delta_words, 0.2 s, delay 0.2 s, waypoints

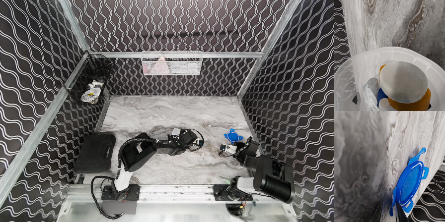R 461 869 406, 13 66 74, 11 -75 65, 15. L 132 832 454, 28 63 73, -8 77 -63, 76. Camera 886, 0 78 63, 100 0 0

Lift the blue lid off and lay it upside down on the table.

R left 1 down 2 near 1 tipnear 1 close 1 L right 10 up 21 away 6 tipaway 3 cw 1 tipright 3 close 42
